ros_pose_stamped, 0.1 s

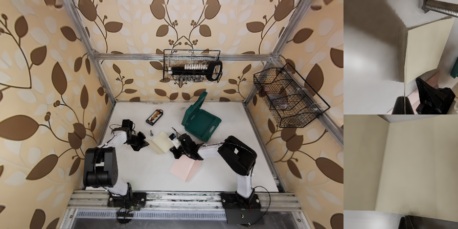R 289 70 14, 30 67 -67, 76 -60 -26, 0. L 298 222 78, 20 -56 -80, 60 -58 55, 1. Camera -125 61 893, 63 1 -77, 1 -100 0
right_pose: {position: {x: 0.2888, y: 0.0700, z: 0.0139}, orientation: {x: -0.844, y: -0.352, z: -0.295, w: 0.275}}
right_gripper: {position: 0.0000}
left_pose: {position: {x: 0.2983, y: 0.2221, z: 0.0779}, orientation: {x: 0.888, y: 0.336, z: -0.008, w: 0.314}}
left_gripper: {position: 0.0009}

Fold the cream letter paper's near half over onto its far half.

right_pose: {position: {x: 0.2799, y: 0.0859, z: 0.0336}, orientation: {x: -0.848, y: -0.307, z: -0.332, w: 0.275}}
left_pose: {position: {x: 0.2804, y: 0.2314, z: 0.0779}, orientation: {x: 0.905, y: 0.282, z: -0.022, w: 0.318}}
left_gripper: {position: 0.0000}
